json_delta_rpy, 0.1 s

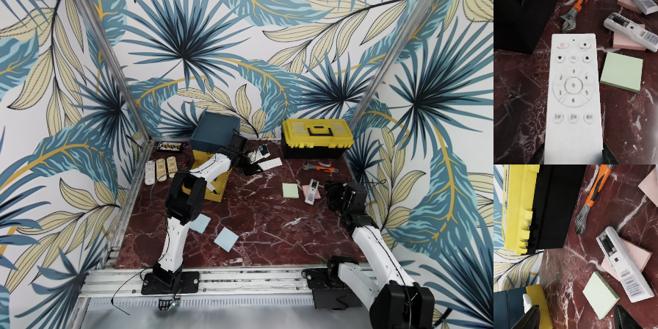R 313 -321 162, 84 1 -54, -51 -32 -80, 62. L 450 -44 127, 20 -74 -64, -97 -25 -2, 40. Camera -113 76 901, 60 -6 -80, -3 -100 5

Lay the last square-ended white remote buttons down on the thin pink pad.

{"right": {"position": {"x": -6.0, "y": 12.7, "z": 17.2}, "rotation": {"roll": 5.7, "pitch": -2.9, "yaw": 3.5}, "grip": 0.66}, "left": {"position": {"x": -11.6, "y": 1.1, "z": 12.8}, "rotation": {"roll": -3.8, "pitch": -5.9, "yaw": -6.1}, "grip": 0.00}}
